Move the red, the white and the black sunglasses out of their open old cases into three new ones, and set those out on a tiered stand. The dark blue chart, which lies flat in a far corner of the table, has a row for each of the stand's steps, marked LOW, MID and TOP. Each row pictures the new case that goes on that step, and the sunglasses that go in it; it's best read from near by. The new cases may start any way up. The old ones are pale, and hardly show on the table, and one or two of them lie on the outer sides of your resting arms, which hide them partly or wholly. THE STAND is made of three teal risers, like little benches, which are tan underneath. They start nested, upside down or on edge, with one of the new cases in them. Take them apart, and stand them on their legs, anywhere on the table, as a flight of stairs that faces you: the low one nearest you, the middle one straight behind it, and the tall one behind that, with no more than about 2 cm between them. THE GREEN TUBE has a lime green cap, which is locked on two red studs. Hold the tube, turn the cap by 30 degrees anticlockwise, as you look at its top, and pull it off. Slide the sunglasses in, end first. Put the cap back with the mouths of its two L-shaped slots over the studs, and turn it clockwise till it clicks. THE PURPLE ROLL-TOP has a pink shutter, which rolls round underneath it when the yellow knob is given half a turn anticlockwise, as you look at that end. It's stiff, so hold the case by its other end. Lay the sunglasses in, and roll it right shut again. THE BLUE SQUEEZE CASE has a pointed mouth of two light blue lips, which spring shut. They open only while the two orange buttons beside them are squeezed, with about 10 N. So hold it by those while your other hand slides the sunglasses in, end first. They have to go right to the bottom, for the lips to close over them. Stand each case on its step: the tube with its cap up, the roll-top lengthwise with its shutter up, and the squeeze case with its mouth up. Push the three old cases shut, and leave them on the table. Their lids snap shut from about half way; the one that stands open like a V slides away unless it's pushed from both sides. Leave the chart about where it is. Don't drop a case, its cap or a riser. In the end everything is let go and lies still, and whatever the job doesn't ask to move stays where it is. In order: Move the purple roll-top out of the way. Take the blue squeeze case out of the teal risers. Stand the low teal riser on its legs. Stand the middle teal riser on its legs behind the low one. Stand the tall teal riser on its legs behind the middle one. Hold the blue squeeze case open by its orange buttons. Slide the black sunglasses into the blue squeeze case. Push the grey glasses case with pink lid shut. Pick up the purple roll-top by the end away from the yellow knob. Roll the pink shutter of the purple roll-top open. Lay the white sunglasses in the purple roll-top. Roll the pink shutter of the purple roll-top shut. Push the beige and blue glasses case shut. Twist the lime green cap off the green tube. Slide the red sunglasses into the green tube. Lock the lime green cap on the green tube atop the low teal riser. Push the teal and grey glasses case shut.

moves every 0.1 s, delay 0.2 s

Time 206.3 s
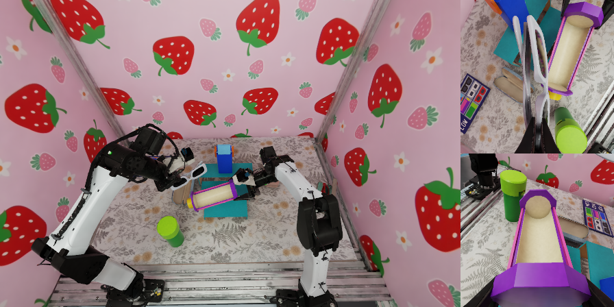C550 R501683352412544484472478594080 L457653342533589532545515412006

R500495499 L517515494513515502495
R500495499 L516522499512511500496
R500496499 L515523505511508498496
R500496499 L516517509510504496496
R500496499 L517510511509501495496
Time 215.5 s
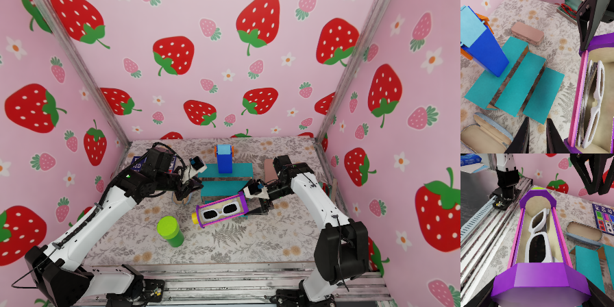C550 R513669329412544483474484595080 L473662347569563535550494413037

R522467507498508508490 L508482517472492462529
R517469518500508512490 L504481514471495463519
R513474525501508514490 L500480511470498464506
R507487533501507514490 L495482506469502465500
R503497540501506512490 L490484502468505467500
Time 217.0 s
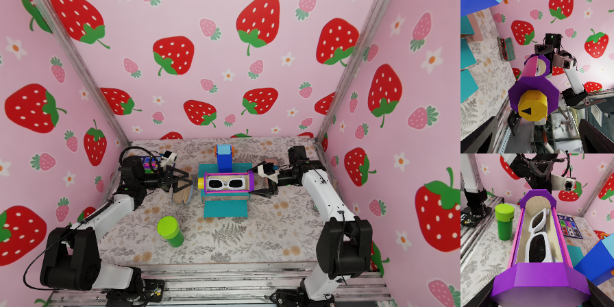C550 R516663349403525501495478597080 L463662348600502507503403478085

R500506504 L503506501
R500505503 L503505500
R500505503 L503506501
R500503501 L503507501497500500500
L503507501497500501500
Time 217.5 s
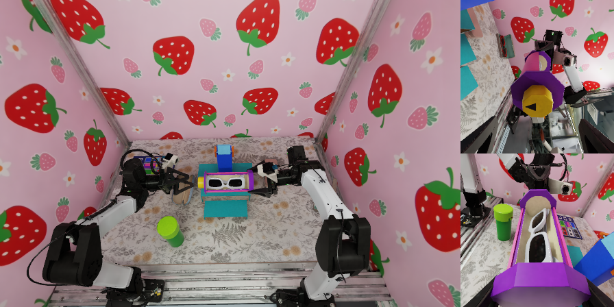C550 R516664350403524501495479598080 L463662348600501506502403478085

L502504500
L501502501
hold
L500498502
L500497502
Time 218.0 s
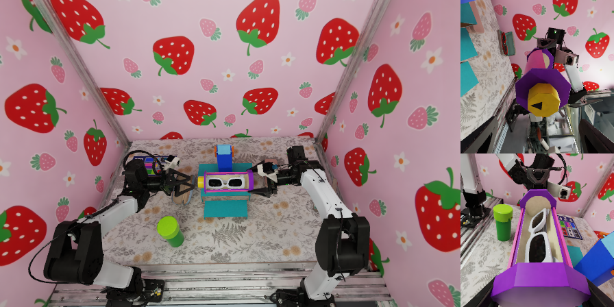C550 R516664350403524501495479598080 L463665348600501505502402482085

L500497502
L500496502
L500496502
L500496501
L500498500
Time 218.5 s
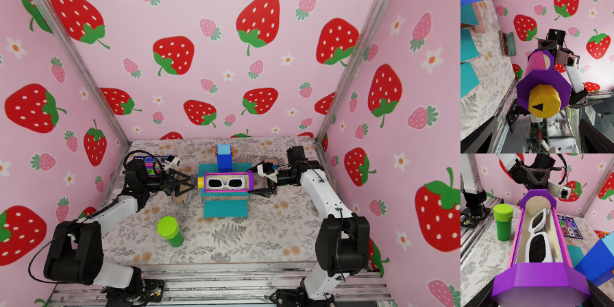C550 R516665350403524501495479598080 L463665349600502506503402481085

hold
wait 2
L508498498500499501500
L515497497500498501500
L515496497
L513496498
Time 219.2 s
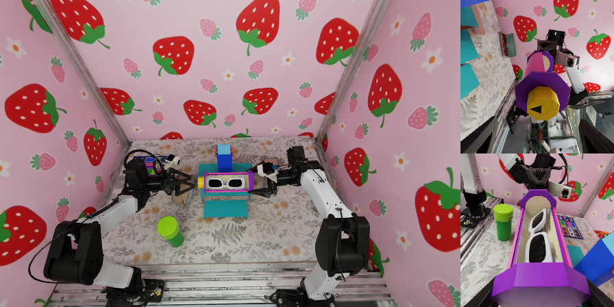C550 R516665350403524501495479598080 L466665348600502506504402481085

L511496500
L511497500
L507498500
L505498500
L506499500499499500500
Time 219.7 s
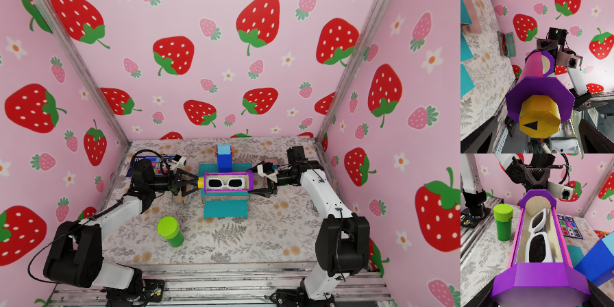C550 R516665350403524501495479598080 L471664348600503507505402480085

L508500498
L508500498499501500500
L506500499
L504500501
L502500502
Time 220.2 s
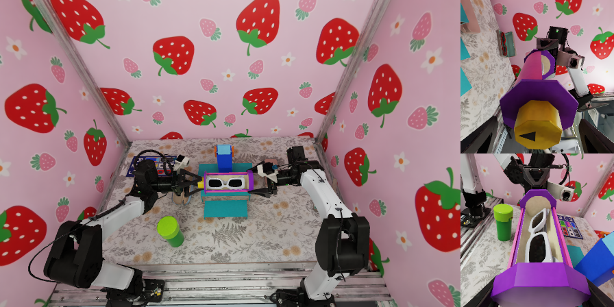C550 R516665350403524501495479598080 L474664347600504506505402481085

L501499502
L500499503
L500499502
L500500502
hold
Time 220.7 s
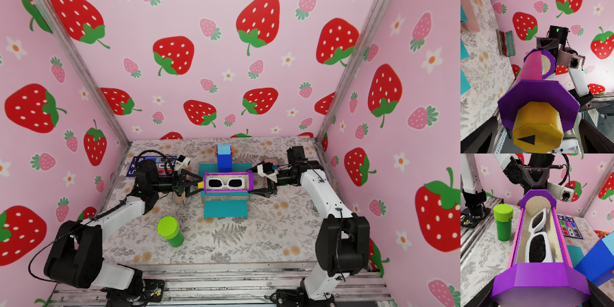C550 R516665350403524501495479598080 L475663347600504506505402481085

hold
hold
hold
hold
L500500500500500500460
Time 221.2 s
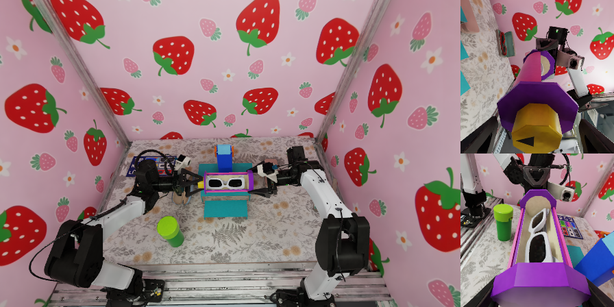C550 R516665350403524501495479598080 L475664347600503506504402481085

L500500500500500500460
L500500500500500500460
L500500500500500500460
L500500500500500500461
L500500500500500500461
